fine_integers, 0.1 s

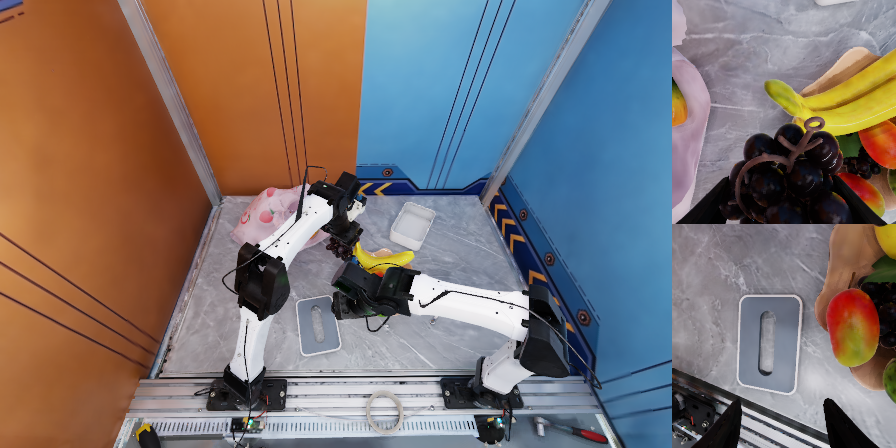R 180 48 158, 29 35 -89, 23 -93 -29, 60. L 395 48 184, 24 -18 -95, -63 -78 -1, 71. Camera -142 78 876, 65 -1 -76, -1 -100 0
17976,4809,15819,-27623,-2605,-4723,6031,39467,4780,18430,28424,-10040,4376,7107

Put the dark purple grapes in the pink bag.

21849,1110,15550,-29927,-2873,-6261,6970,42388,8451,20641,28761,-8841,5943,6674
